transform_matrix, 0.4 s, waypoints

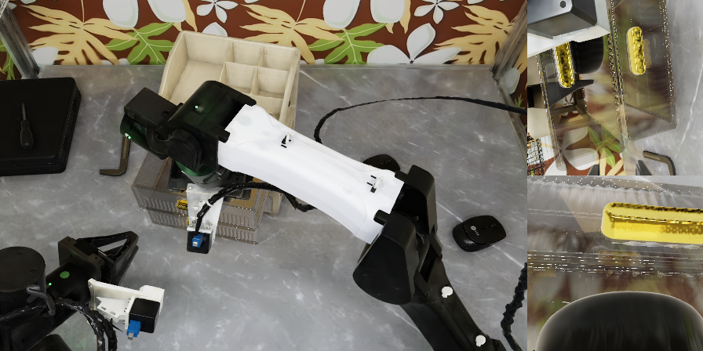R 283 78 182, 41 -1 -91, 13 99 4, 74. L 162 191 201, 78 -50 -38, -32 20 -93, 20. Camera -125 4 779, 57 0 -82, 0 -100 0
right matrix: -0.902 0.127 0.413 0.283 0.133 0.991 -0.014 0.078 -0.411 0.043 -0.911 0.182; gripper: 0.074
left matrix: -0.540 -0.320 0.779 0.162 -0.842 0.199 -0.502 0.191 0.005 -0.926 -0.377 0.201; gripper: 0.020

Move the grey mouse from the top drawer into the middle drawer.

right matrix: -0.903 0.127 0.410 0.283 0.131 0.991 -0.019 0.076 -0.409 0.036 -0.912 0.182; gripper: 0.069
left matrix: -0.540 -0.320 0.779 0.162 -0.842 0.200 -0.501 0.191 0.005 -0.926 -0.377 0.200
